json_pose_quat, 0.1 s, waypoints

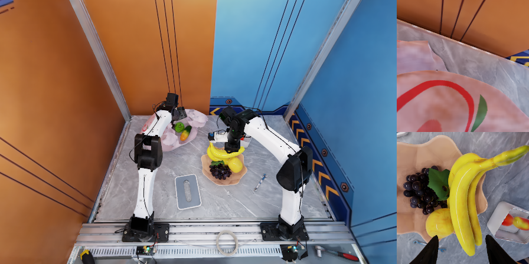R 353 -82 185, 19 6 -98, 98 -12 18, 59. L 609 199 144, 63 -10 -77, 21 -93 29, 80. Camera -142 78 876, 65 -1 -76, -1 -100 0
{"right": {"position": [0.353, -0.082, 0.185], "rotation": [0.042, 0.743, 0.662, 0.092], "gripper": 0.059}, "left": {"position": [0.609, 0.199, 0.144], "rotation": [0.106, 0.929, 0.150, 0.323], "gripper": 0.080}}

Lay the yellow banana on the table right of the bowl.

{"right": {"position": [0.352, -0.081, 0.156], "rotation": [0.044, 0.743, 0.661, 0.091], "gripper": 0.058}, "left": {"position": [0.609, 0.199, 0.145], "rotation": [0.105, 0.929, 0.152, 0.321]}}
